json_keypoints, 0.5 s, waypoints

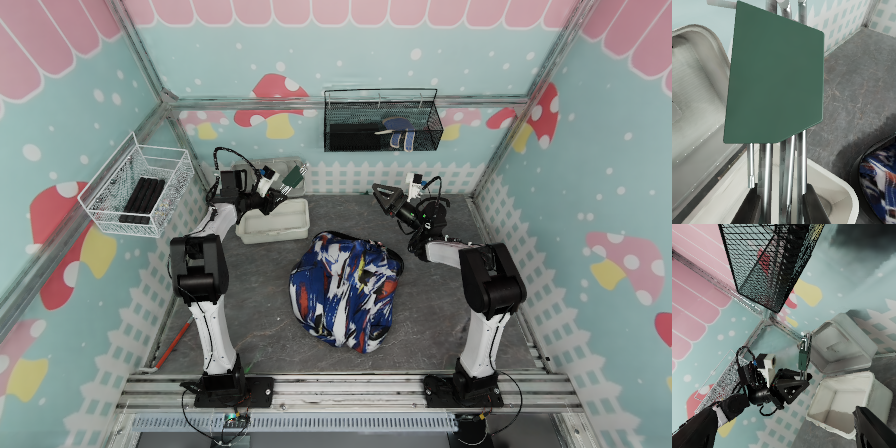R 497 -89 276, 60 77 22, 52 -16 -84, 84. L 562 225 183, 58 -70 -42, -75 -66 4, 25. Camera -111 43 881, 62 -1 -78, 0 -100 1
{"right": {"points": [425.4, -182.0, 250.0, 470.0, -80.7, 319.5, 523.8, -97.7, 232.5]}, "left": {"points": [492.5, 308.9, 234.1, 545.2, 210.8, 184.3, 578.9, 240.1, 182.3]}}

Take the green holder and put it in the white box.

{"right": {"points": [424.5, -182.3, 250.1, 469.6, -81.1, 319.7, 523.2, -98.3, 232.2]}, "left": {"points": [502.3, 334.6, 216.0, 553.6, 260.7, 136.0, 570.6, 270.2, 140.6]}}
